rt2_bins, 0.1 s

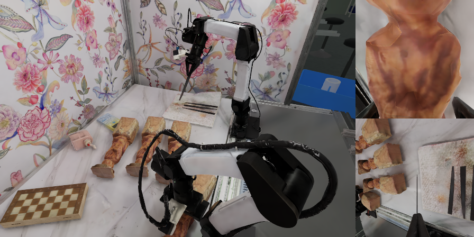R 292 -339 238, 20 45 -87, -9 -87 -48, 2. L 120 250 31, -6 0 -100, 98 -19 -6, 94. Camera 11 595 675, 28 -75 -59, -94 -34 -1

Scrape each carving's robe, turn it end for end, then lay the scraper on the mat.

0 128 128 128 128 128 128 255 128 128 128 128 128 128 114
